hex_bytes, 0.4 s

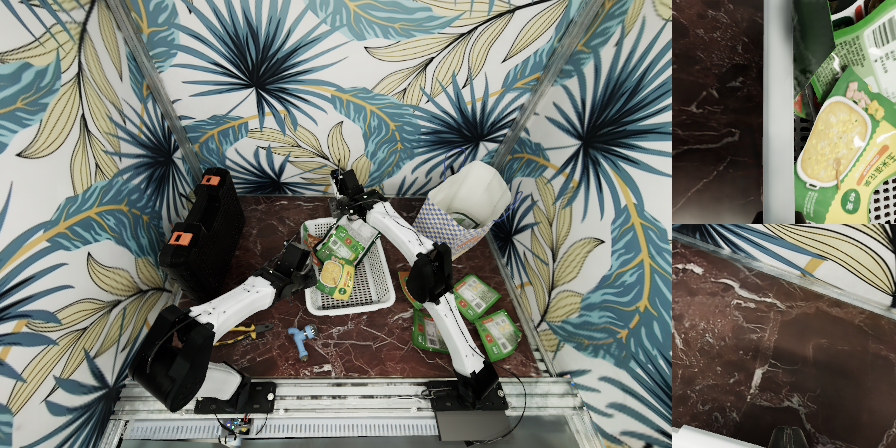R 22 721 661, -26 72 65, 92 -3 39, 0. L -73 785 415, 24 82 52, 93 -35 12, 10. Camera 880, 2 78 62, 100 -2 0

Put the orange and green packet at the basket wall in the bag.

7FE7FC7FE7F47FB7FEFFF800800800800800800FFF
